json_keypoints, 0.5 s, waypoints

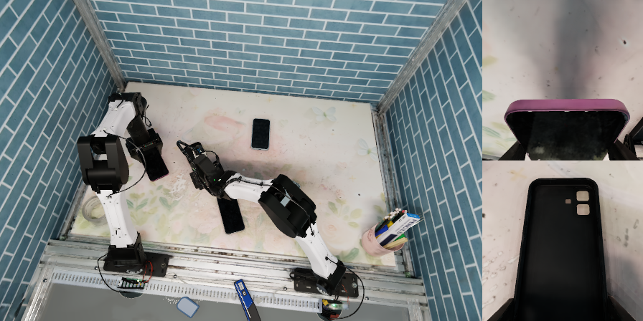R 349 140 14, 58 39 -72, 56 -83 1, 75. L 360 334 72, -19 -13 -97, 57 -82 0, 71. Camera -128 -24 988, 48 3 -88, 10 -100 2
{"right": {"points": [280.2, 93.7, 100.2, 322.5, 179.4, 13.5, 376.0, 101.0, 14.1]}, "left": {"points": [383.6, 350.5, 188.5, 386.3, 297.0, 71.9, 334.4, 372.0, 72.0]}}

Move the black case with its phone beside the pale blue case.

{"right": {"points": [280.6, 92.8, 100.2, 323.6, 175.8, 12.2, 374.9, 100.8, 13.5]}, "left": {"points": [406.4, 323.7, 186.7, 405.8, 274.4, 70.0, 359.6, 341.5, 70.4]}}
